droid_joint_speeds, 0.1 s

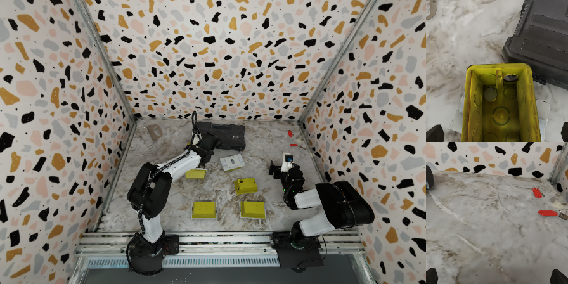R joints 4 88 10 61 12 -2, 350 -311 89, 95 -13 -29, -11 -99 9, 95. L joints -35 104 73 -26 -34 -39, 419 131 127, 69 20 -69, 27 -96 -2, 95. Camera -114 93 882, 61 -5 -79, -4 -100 3

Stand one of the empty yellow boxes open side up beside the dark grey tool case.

[0.00, 0.00, 0.00, 0.00, 0.00, 0.00, 0.00, 0.06, 0.17, -0.17, 0.53, -0.04, 0.06, 0.00]
